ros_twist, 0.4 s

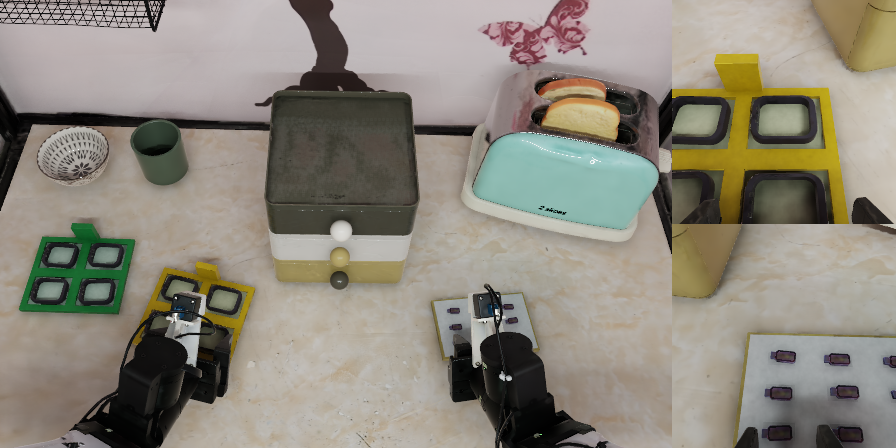R 335 -199 45, 79 12 -60, 15 -99 0, 32. L 335 174 45, 82 -18 -55, -23 -97 -1, 65. Camera 5 0 867, 54 -1 -84, 1 -100 2

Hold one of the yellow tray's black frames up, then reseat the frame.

right_twist: {linear: {x: 0.001, y: -0.001, z: -0.012}, angular: {x: 0.00, y: 0.00, z: 0.00}}
right_gripper: {position: 0.031}
left_twist: {linear: {x: 0.000, y: -0.002, z: -0.001}, angular: {x: 0.00, y: 0.00, z: 0.00}}
left_gripper: {position: 0.064}
